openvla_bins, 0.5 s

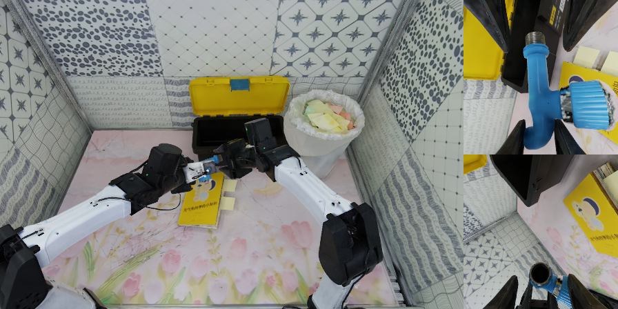R -34 16 834, -71 6 70, 26 95 19, 53. L -123 40 826, 32 -20 93, 25 96 12, 29. Camera 884, 0 -63 -78

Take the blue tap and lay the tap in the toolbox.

120 128 136 129 128 128 140 128 128 128 128 128 128 30
